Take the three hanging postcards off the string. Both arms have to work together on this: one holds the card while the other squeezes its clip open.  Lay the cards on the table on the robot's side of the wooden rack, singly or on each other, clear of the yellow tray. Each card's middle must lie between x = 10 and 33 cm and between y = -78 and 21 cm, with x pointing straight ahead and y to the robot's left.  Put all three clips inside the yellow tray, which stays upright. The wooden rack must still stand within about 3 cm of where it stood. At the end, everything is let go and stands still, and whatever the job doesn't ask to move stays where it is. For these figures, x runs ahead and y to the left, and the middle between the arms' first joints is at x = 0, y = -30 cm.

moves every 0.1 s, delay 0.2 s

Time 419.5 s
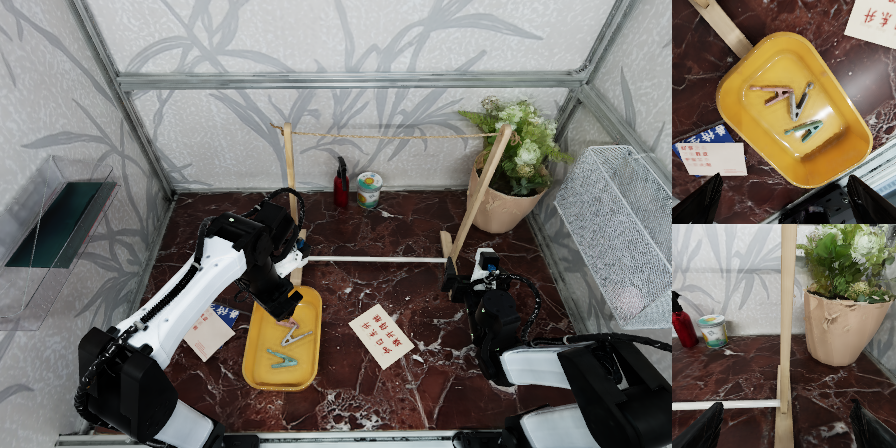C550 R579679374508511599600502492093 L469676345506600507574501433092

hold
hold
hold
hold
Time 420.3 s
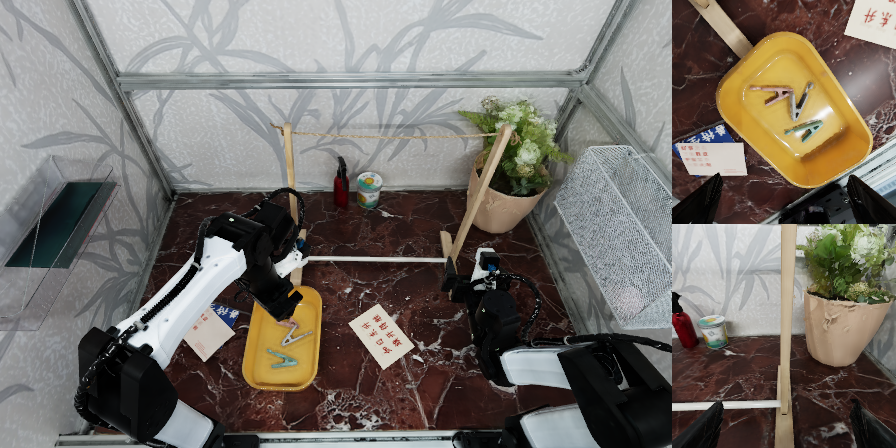C550 R579679374508511599600502492093 L469676345506600507574501433092

hold
hold
hold
hold
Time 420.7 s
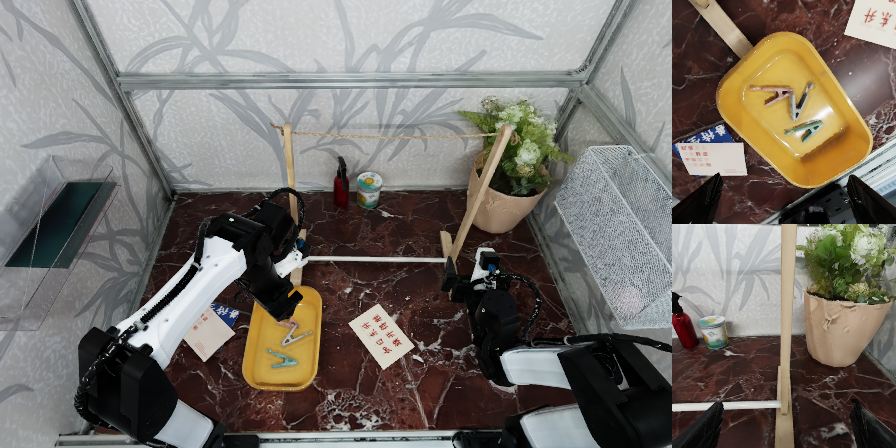C550 R579679374508510599600502492093 L469676345506600507574501433092

done
